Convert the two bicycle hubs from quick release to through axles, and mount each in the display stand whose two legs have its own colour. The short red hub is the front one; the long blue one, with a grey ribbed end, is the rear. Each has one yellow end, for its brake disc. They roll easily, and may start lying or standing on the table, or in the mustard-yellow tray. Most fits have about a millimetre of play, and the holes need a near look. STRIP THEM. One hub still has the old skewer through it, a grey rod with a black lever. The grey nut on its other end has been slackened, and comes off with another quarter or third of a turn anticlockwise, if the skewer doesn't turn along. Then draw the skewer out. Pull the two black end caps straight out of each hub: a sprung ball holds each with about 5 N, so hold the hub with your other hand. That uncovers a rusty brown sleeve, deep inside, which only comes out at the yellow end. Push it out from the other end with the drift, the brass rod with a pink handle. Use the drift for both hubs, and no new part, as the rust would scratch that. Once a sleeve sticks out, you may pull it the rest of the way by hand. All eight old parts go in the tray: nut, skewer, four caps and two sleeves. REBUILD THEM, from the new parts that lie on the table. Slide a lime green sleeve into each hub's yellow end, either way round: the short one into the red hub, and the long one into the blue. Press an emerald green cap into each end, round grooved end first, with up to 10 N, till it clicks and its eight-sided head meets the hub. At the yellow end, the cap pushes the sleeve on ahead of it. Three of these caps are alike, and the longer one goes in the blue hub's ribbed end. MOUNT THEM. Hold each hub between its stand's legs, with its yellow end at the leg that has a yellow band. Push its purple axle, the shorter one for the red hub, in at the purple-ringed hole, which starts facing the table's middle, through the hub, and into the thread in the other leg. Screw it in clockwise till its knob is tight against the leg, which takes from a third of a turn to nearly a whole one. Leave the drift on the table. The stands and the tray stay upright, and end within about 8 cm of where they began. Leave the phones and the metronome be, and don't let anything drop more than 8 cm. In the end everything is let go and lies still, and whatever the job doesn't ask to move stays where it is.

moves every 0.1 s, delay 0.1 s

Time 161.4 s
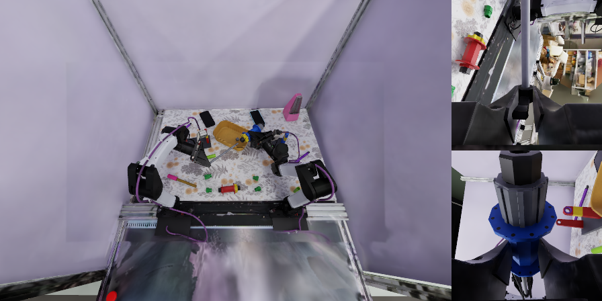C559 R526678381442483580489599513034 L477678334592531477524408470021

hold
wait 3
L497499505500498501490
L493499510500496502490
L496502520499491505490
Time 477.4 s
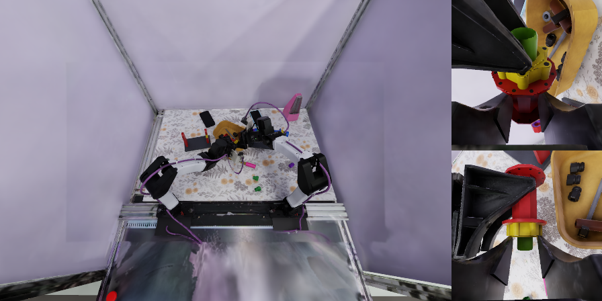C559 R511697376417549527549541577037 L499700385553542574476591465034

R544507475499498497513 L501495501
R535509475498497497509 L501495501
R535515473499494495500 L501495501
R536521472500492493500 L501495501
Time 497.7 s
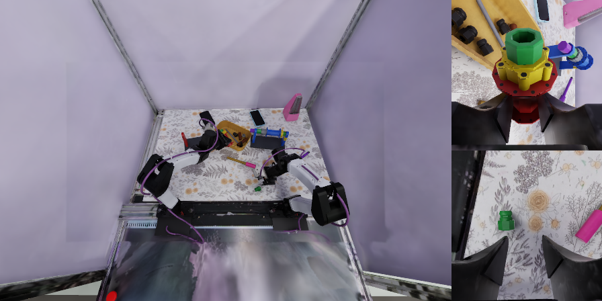C559 R542722329434574487471492595049 L498704386548545575563423506034

R507510470489498498500 L508477501479485460490
R506508473490498498500 L507477503490493474490
R505504479492499499500 L507480501496497483490
R503501486495499500500 L506484499499500490490
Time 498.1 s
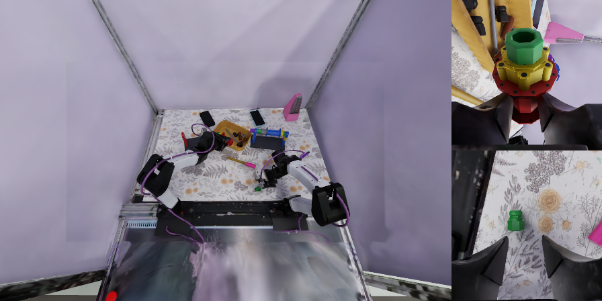C559 R543724325435574482470497595049 L498702386549545575531411533034

R501500492496500500500 L506488497500502493490
R500499496 L506489497501503495490
L506489496501503496490
L505490497501503497490
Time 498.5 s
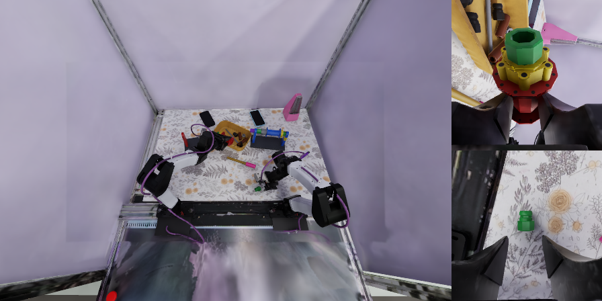C559 R544725322436574479469500595049 L499701387551543575526410535034

R498499502 L503492498501502498490
R498499502 L502492499
R498499502 L501493500
R498499502 L500493500
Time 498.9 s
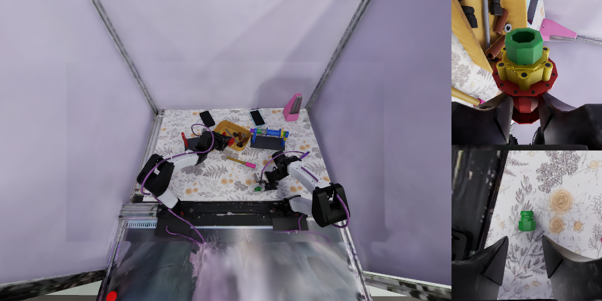C559 R544725321436574479469501595049 L499700386553543573525410535034

R498499502 L500493501
R499499502 L500494501
R499499502 L500496501
R499499503
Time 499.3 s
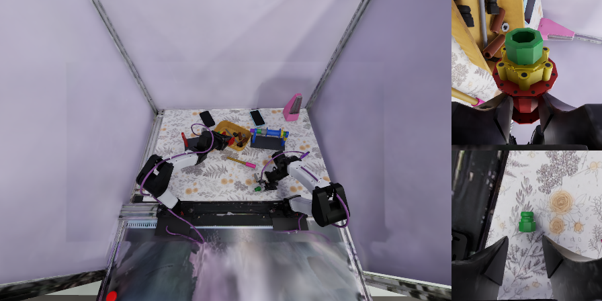C559 R544725321436574478469501595049 L499699386553542574524409534034

R499499502
R500499502
R500499502
R500499502
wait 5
R498507501
R496514501
R496515501501499500500
R497519496
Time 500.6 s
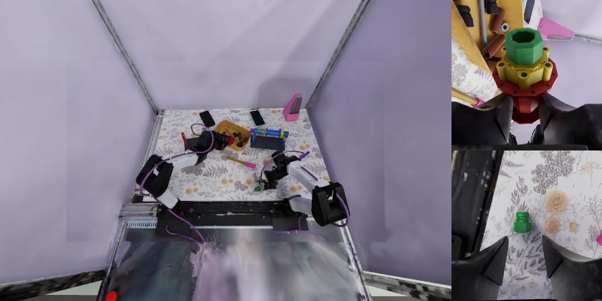C559 R543725323435574480469499595049 L499699386553542574524409534034

R498519493
R499520492
R499519492
R500516493
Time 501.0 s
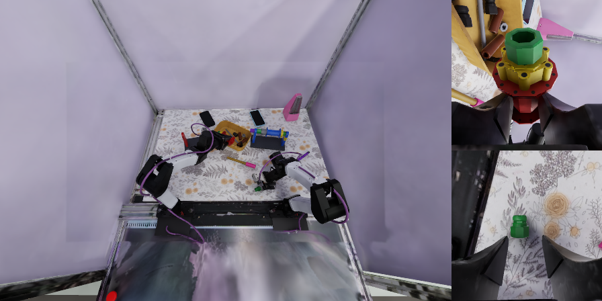C559 R542729323435574480469498595049 L500698386553541574524409533034

R500515493
R500515492
R500516491
R501514490
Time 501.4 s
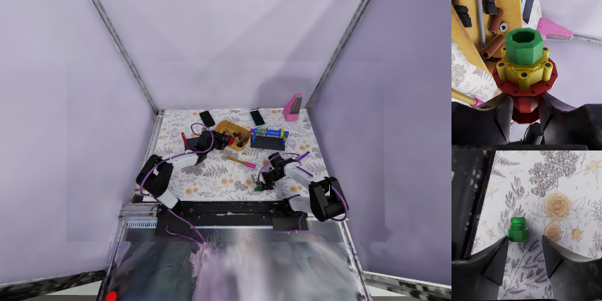C559 R541731324435574480469498595049 L500698386553541574524409533034

R502511491
R503509492
R503508491497500499500
R504508490497500499500
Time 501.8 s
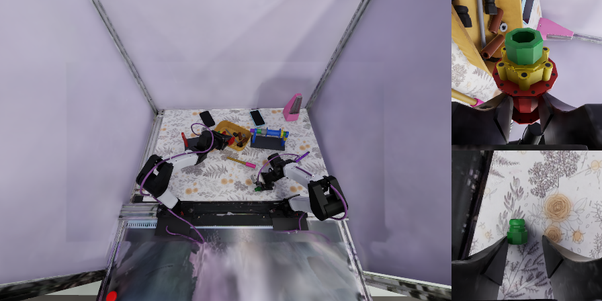C559 R540733324435574481469498595049 L500698386553541574524409533034

R504508490497500499500
R503507491497500499500
R502504495
R501502498
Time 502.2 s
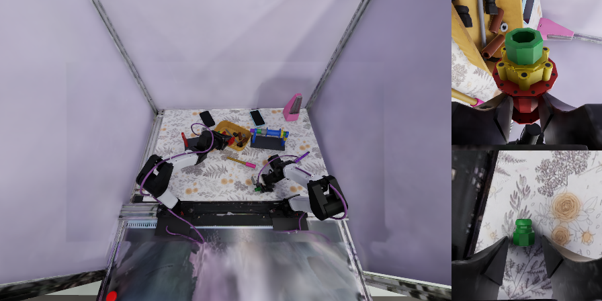C559 R541735321436574479469501595049 L500699386553541574524409534034

hold
hold
R500500499500500500460
R500500499500500500460
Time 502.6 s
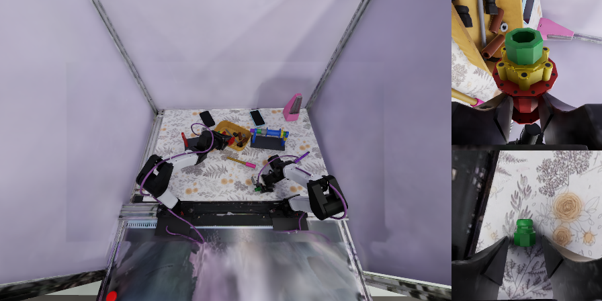C559 R541735321436573479469500595044 L500699386553541574524409534034

R500500499500500500463
R501500500500500499474
R501500500500500499474
R501500500500500499474
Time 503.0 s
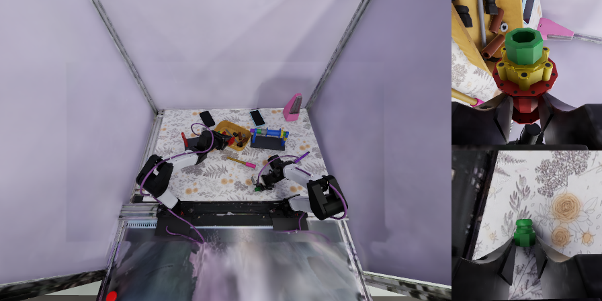C559 R541735322435573479469500595027 L500699386553541574524409534034

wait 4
R501492500
R501484500
R495473510500506500490
R489464524502512500490
R482459539503518501490
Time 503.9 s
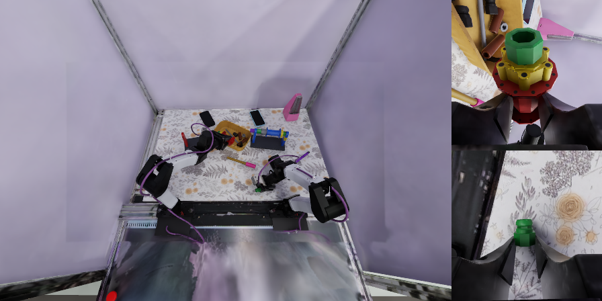C559 R541732321435573479471502596027 L500699386553541574524409534034

R479459546502523500490
R478462549501526500490
R477463552502528500490
R476464556502529500490
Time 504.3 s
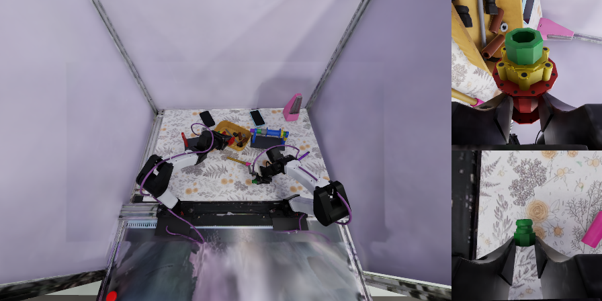C559 R536721330433574490489503599027 L500699386553541574524409534034

R476465558503530501490
R476465559504530501490
R476465558505529501490
R481470549505524502490
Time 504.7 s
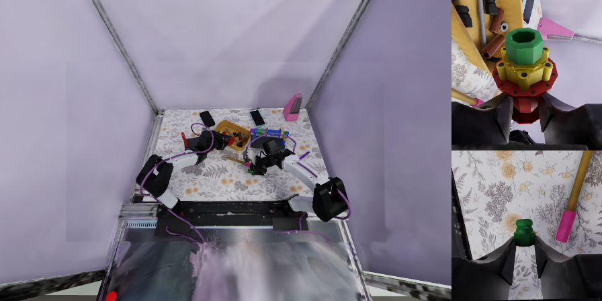C559 R530714342434575505514505599027 L500699386553541574524409534034

R480470550506523502490
R480470551506524502490
R481470547507520502490
R478467551508521502490
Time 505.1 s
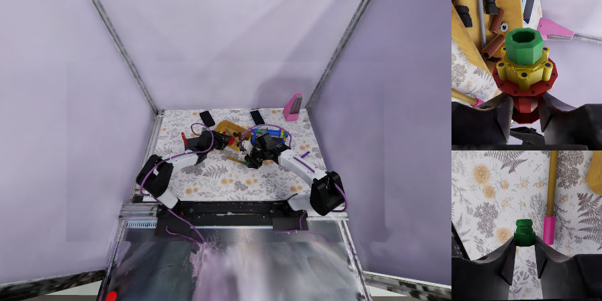C559 R525709351438577517534507594027 L500699386553541574524409534034

R479467551508522502490
R479468549508520502490
R480471546508518503490
R482474542508516503490
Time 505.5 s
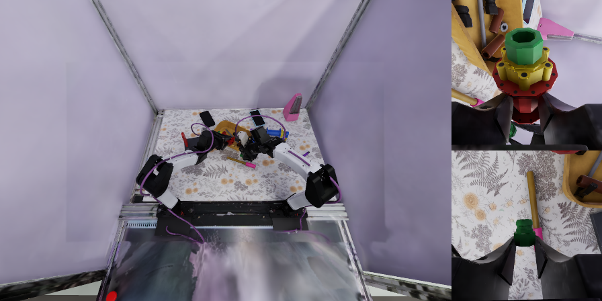C559 R519704360443577527549506587027 L500699386553541574524409534034

R482475539508514503490
R484477534508510503490
R485478531509507503490
R486480528509505503490
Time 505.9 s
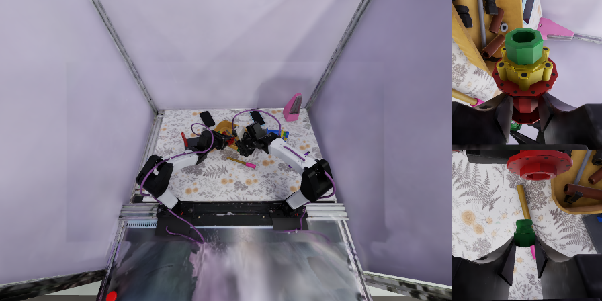C559 R516702366447578533558505581027 L500699386553541574524409534034

R486482526508504503490
R486482525508503503490
R486482524508503503490
R486482524509502503490
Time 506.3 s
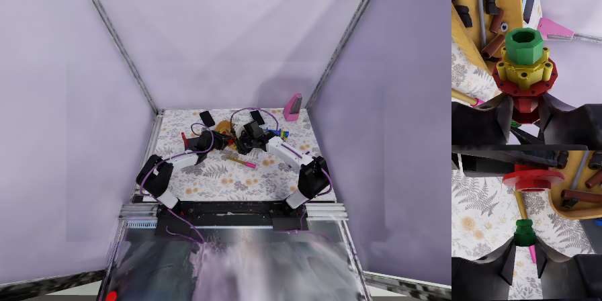C559 R514702369448578534560505580027 L500699386553541574524409534034

R485482524509502503490
R487482522509502503490
R489481521509502503490
R491481520509502504490
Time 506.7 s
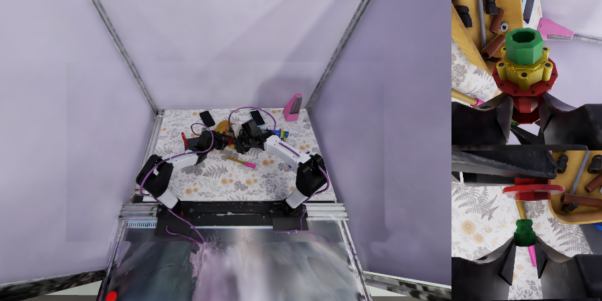C559 R512702370448578534560505580027 L500699386553541574524409534034

R492481520509502504490
R492481520509502504490
R492481520509502504490
R493482518508502503490
R495488513506501502490
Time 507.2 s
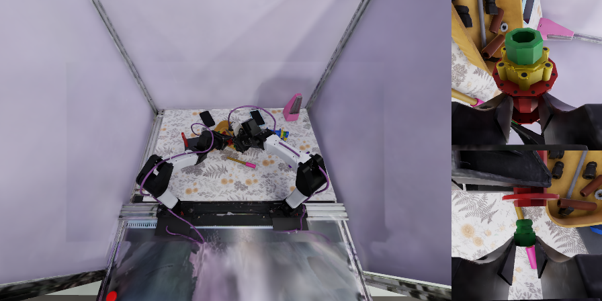C559 R511700372447576537560503580027 L500699386553541574524409534034

R498495507503501501490
R500501502
R501502500
R501503499
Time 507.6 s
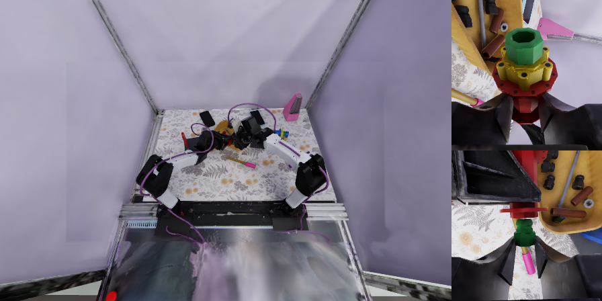C559 R510697375446573541561500579027 L500699386553541574524409534034

R501502499
R501502498
R501502498
R501501498
R501501498
R501501498
R500501498
R501501498
R501501498
R501501499
R501501498
R501501498
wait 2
R498501501500499501490
R496501504501499502490
R495500505502498502490
R495501505502498502490
R495501504502498502490
R495501504
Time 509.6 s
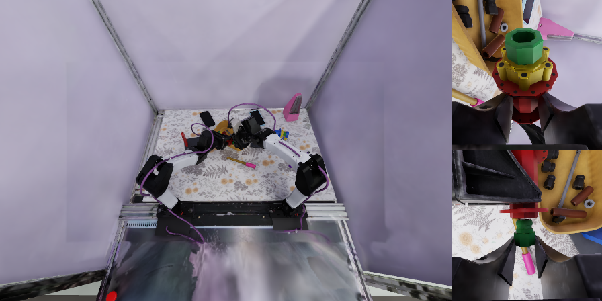C559 R509697375446573541561501579027 L500699386553541574524409534034

R496502503
R496502503
R497502502
R497502502
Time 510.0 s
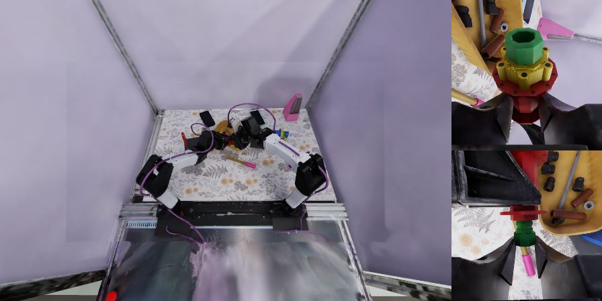C559 R509697376445573541561501580027 L500699386553541574524409534034

R498501502
hold
hold
hold
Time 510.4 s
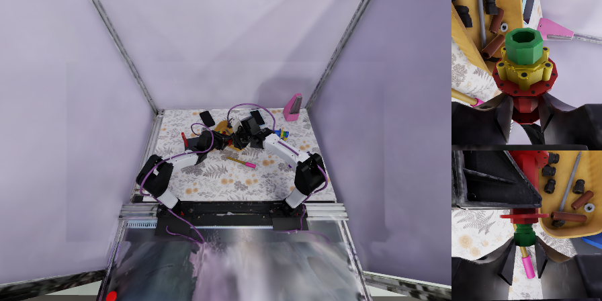C559 R508698376444572541560501580027 L500699386553541574524409534034

hold
R498499501
R496499502
R494499503
R494499503
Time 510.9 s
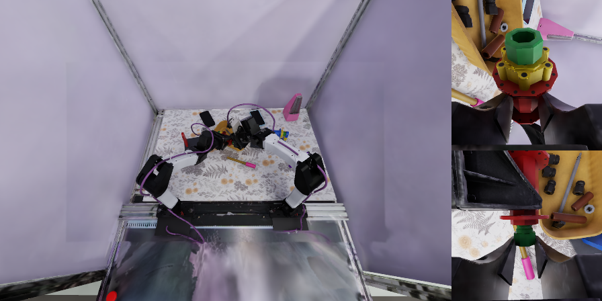C559 R508698377444572541559501580027 L499699386553542574524409534034

R493498505
R493496506
R492495508 L502498500
R491494508 L503497499
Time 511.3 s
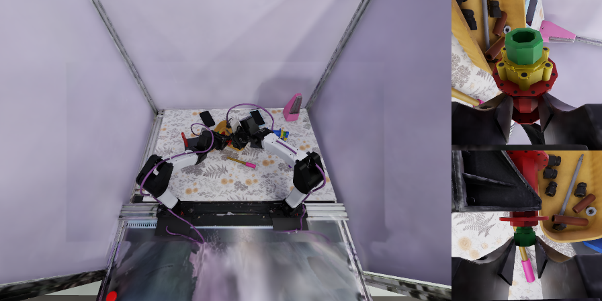C559 R507699378443572540559501581027 L498699386551543574525410535034

R491494508 L504497498
R491494508 L504497498
R490494508 L506497497501502498490
R489494509 L506497496501503498490
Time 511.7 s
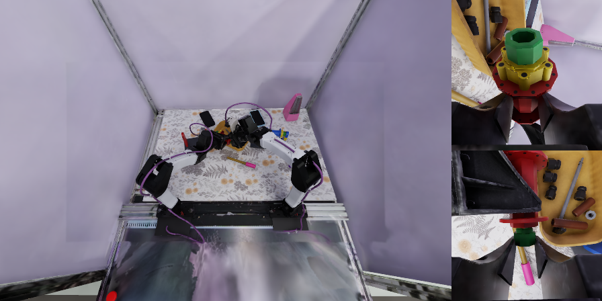C559 R505699379443572540559501581027 L497700388550543575525410535034

R489494509 L506497496501503498490
R490495508 L506497496501502498490
R489494509 L506497496501502498490
R488494510502502501490 L506497496501502498490
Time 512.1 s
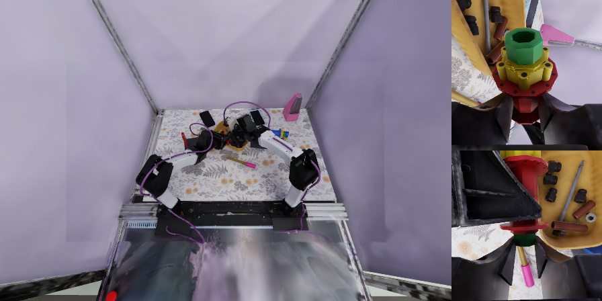C559 R504699380444573539558502581027 L497700388550543575525410535034

R489494509 L506497496501503498490
R489493508503502501490 L507496495501503498490
R490493508503502501490 L507496495501504498490
R490492508503502502490 L507495495501504497490
R490492508503502502490 L507496495501504497490
R490492508503502501490 L507496495501504497490
R490492508503502501490 L507496495501504497490
R490492508503502502490 L507496495501504497490
R497493504502502502516 L507496494501504498490
R503493500502502502516 L507496494501504498490
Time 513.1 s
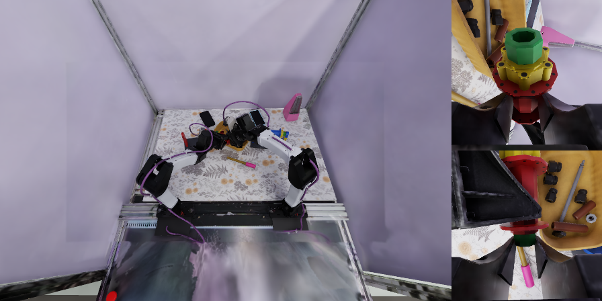C559 R503699380444573538558502581027 L497700388549543576525410535034

R507493497502502502515 L507496494501504498490
R511495493 L502500497
R516491487 L496504500
R522485485502502503500 L493506502498497502490
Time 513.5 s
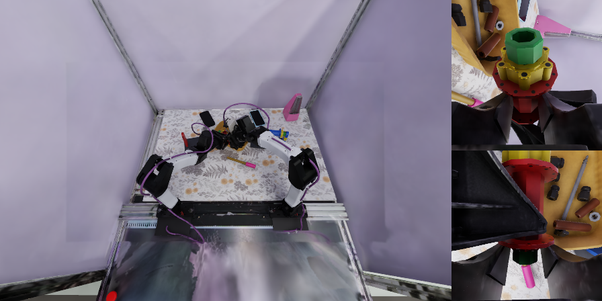C559 R504702379444574538558502581042 L501697386556539573523408531034

R533482482503505502500 L491506504498495502490
R540482482505508502500 L491506504498495502490
R545485485506515501495 L492506503498496502490
R548488490508520500495 L493506502498497502490
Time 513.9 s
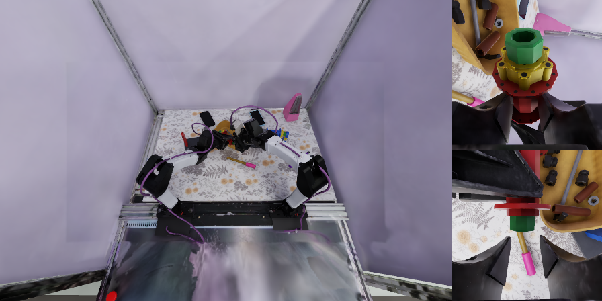C559 R513700374444572541561502579041 L501697386556539573523408531034

R549491497508526500500 L494506501498497502490
R551494501509529500500 L496505500
R551495503509531500500 L497504500511507517490
R551496504509531500500 L498502499522516532490
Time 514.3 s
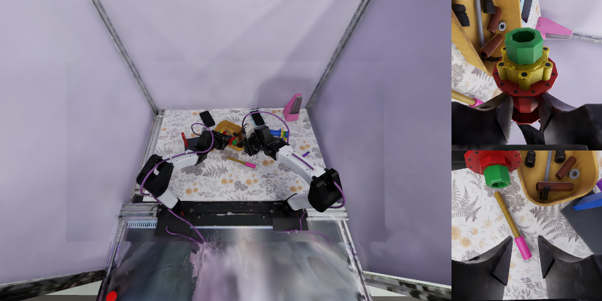C559 R526700370453569555574498567037 L500698386554541574524409533034

R551496505509532500500 L499500499533524545490
R552497505510532500500 L501494501540528552490
R552499504510533500500 L503486505544531554490
R553500503510533500500 L504483505546533555490
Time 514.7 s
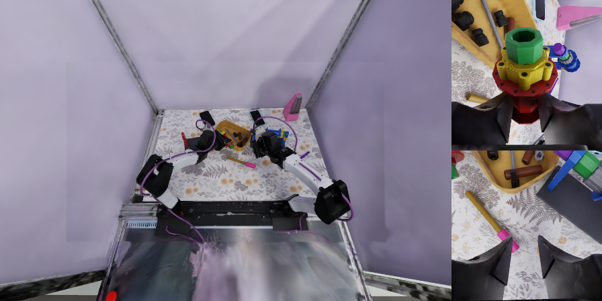C559 R539702370469565569588493546037 L498703385552545573562421505034

R553500504510533500500 L504483504546533556490
R553501504510533500500 L502485504546533557490
R553503503510533500500 L501485505546532558490
R553504502510533500500 L501483507547533558490
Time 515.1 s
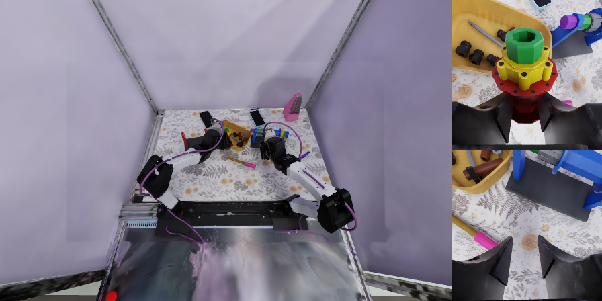C559 R552705369488560579597490522037 L499703384552544573585468458034

R553504501511533500500 L501481508547532557490
R553504501512533500500 L501480509547532557490
R553505500512533500500 L502480509547532556490
R553505500512533500500 L502481509547532557490
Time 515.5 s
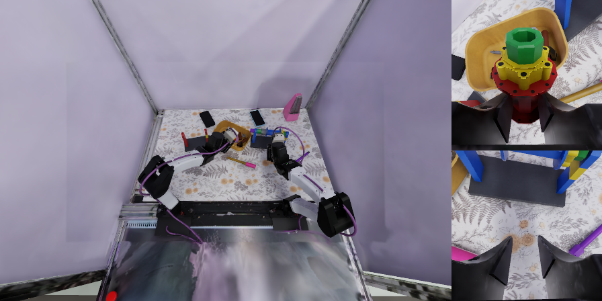C559 R565710369510555583599489496037 L499703384552545573566533432034

R553505500512533500500 L502484508547532557490
R553506500513533499500 L502487507547532557490
R552510499512533499500 L487488510535519543490
R552512498511533499500 L473486514524505529490
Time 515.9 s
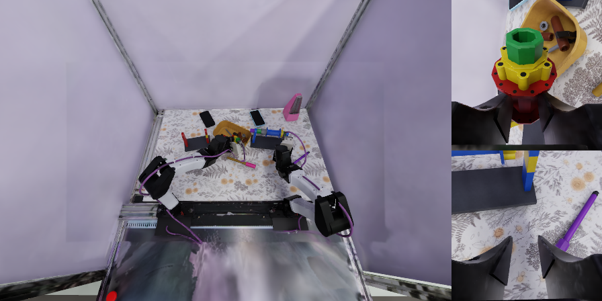C559 R578714369532548582595490469037 L498701385552544573514580442034

R539505498510525499500 L476484514515498515490
R535500498510523499500 L470476515512492508490
R532499498510521499500 L464472516511488505490
R536503497509523499500 L457471516509485504490
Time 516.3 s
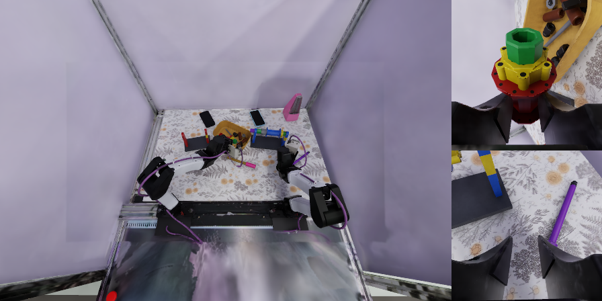C559 R588718369547543577587493451037 L492699388545543578498588453034

R530504495506519498500 L465479512507488504490
R529504494506519498500 L463484511505487505490
R530502494508520498500 L462487511504487506490
R536505493508523498500 L455486513504485506490
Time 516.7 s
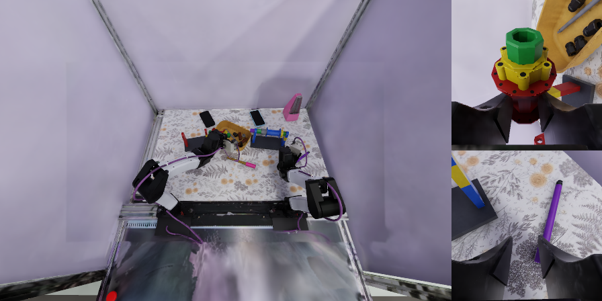C559 R595721369557540571579495439037 L482692392534538586502591459034

R529504492506519498500 L464487510504488505490
R527500492506517498500 L462486511505487505490
R525498493507517498500 L462488511505486505490
R528500492506518498500 L457490513505484505490
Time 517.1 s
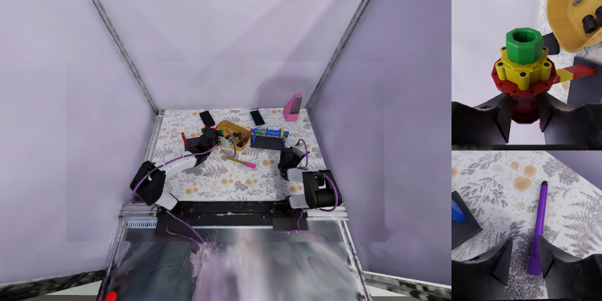C559 R601724369566537565571498429037 L471689395521536591504593462034

R522502491503515498500 L450494515505482506490
R516499492503511498500 L449497515506481506490
R510495494503509498500 L451500514506482505490
R509496493502508498500 L457507513506484505490
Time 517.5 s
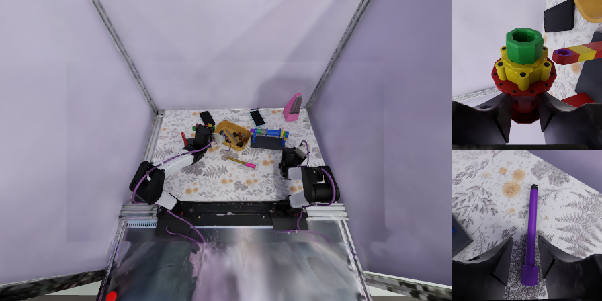C559 R605725368571535561565500424037 L458688399504534594506594466034

R509498492501508498500 L465514512505487505490
R509498492500507498500 L473519511504489505490
R508499493500506498500 L478519510503491504490
R506500494499505499500 L482514508503493503490
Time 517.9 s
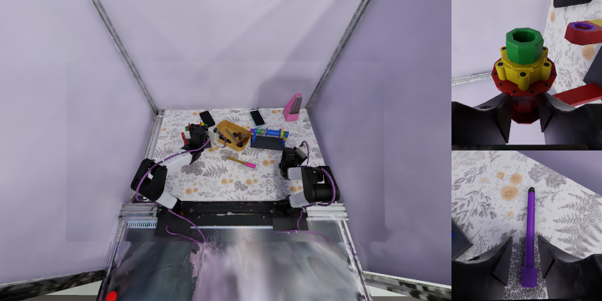C559 R606724368573534559563501422037 L447691401491530595507595470034

R503500496499503499500 L486508507503494502490
R502501497 L489508505503495502490
L492511505502497502490
L492514504501497503490
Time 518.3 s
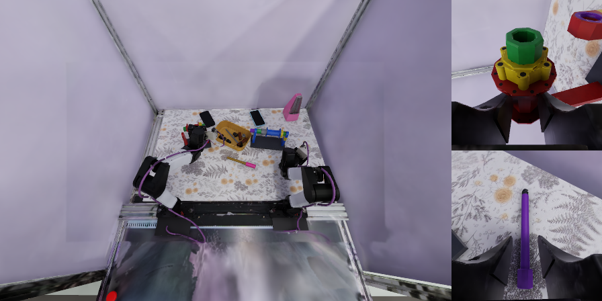C559 R608724366576533556559500420037 L444692403486528595508596473034

L492516504500497503490
L492516503500497503490
L493514503501497502490
L494512502501498502490
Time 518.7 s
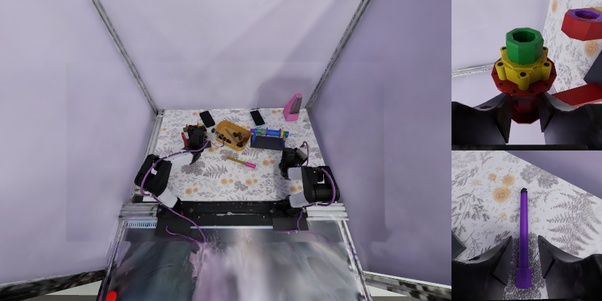C559 R608724366576533556559499419037 L443695403485527595508596474034

R499499502 L494509502500498502490
R499499502 L495507502
R499499502 L495507503
R499499502 L496506503
